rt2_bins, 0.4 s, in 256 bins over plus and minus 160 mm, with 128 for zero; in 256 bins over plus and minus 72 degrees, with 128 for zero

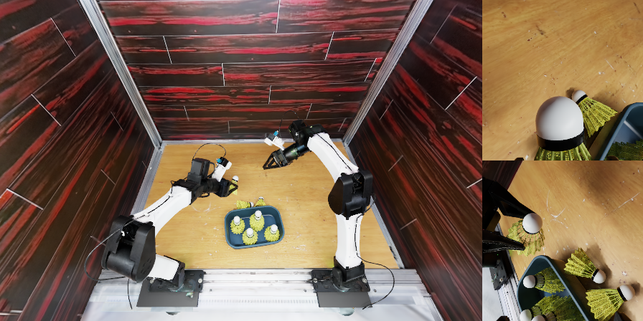R 386 -57 226, -13 79 -60, 59 -43 -68, 64. L 332 101 165, 39 -69 -62, -62 -69 38, 47. Camera -118 45 884, 63 2 -77, 0 -100 -2

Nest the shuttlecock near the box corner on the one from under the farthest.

0 128 128 128 127 128 128 70 135 91 109 126 116 109 133
